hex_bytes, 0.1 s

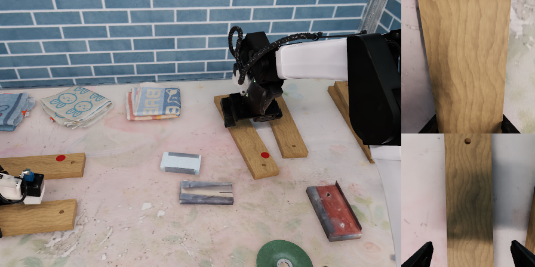R 121 517 638, -11 90 42, 96 0 27, 87. L -352 537 360, 17 98 3, 10 1 -100, 59. Camera 561, 2 66 75, 100 -3 0

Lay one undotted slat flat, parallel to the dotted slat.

7F57FD8228008008001067FD80080C800800800CCF
